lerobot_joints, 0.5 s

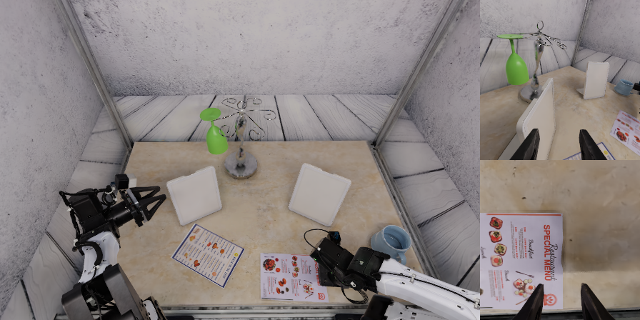R joints 50 57 30 -53 14 52, 138 -205 62, 31 -3 -95, -6 -100 1, 38. L joints 33 74 39 7 86 17, 305 305 254, 60 -80 -4, -78 -60 18, 38. Camera -131 73 903, 66 -1 -75, -1 -100 0
{"right_j1.pos": 50.0, "right_j2.pos": 57.0, "right_j3.pos": 30.4, "right_j4.pos": -53.4, "right_j5.pos": 14.2, "right_j6.pos": 51.9, "right_grip.pos": 41, "left_j1.pos": 33.3, "left_j2.pos": 73.6, "left_j3.pos": 39.2, "left_j4.pos": 6.5, "left_j5.pos": 85.6, "left_j6.pos": 17.1, "left_grip.pos": 42}

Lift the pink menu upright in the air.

{"right_j1.pos": 50.0, "right_j2.pos": 57.0, "right_j3.pos": 30.4, "right_j4.pos": -53.4, "right_j5.pos": 14.2, "right_j6.pos": 51.9, "right_grip.pos": 40, "left_j1.pos": 33.4, "left_j2.pos": 73.1, "left_j3.pos": 39.8, "left_j4.pos": 4.9, "left_j5.pos": 83.4, "left_j6.pos": 16.9, "left_grip.pos": 42}
